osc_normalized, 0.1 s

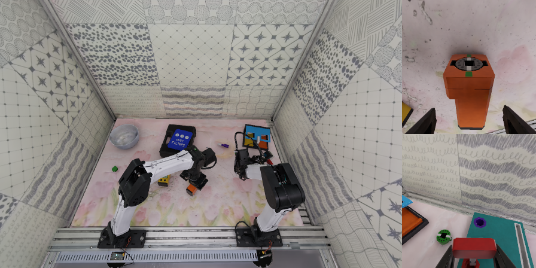R 323 -411 87, 31 -91 -27, -95 -33 2, 45. L 228 -9 64, -6 6 -100, -59 -81 -1, 79. Camera -106 -40 878, 63 -1 -78, -1 -100 1

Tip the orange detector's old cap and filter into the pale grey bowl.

[0.000, -0.002, -0.005, 0.000, 0.000, 0.000, 0.27, -0.003, 0.000, -0.047, 0.000, 0.000, 0.000, -0.68]
